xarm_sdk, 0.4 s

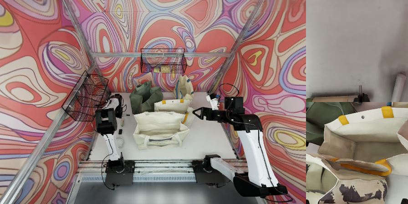R 234 -209 349, 57 54 -62, 24 -83 -50, 92. L 392 387 53, -2 20 -98, 100 5 -1, 2. Camera -124 67 893, 63 1 -77, 0 -100 -1
right.set_servo_cartesian([234.0, -209.1, 348.5, -141.1, -37.1, -9.7])
right.set_gripper_position(850)
left.set_servo_cartesian([391.6, 387.4, 52.9, -179.5, -11.9, 92.8])
left.set_gripper_position(14)

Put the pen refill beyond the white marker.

right.set_servo_cartesian([233.8, -209.0, 348.6, -141.1, -37.1, -9.6])
left.set_servo_cartesian([391.8, 391.4, 53.3, -179.5, -12.8, 93.2])
left.set_gripper_position(0)
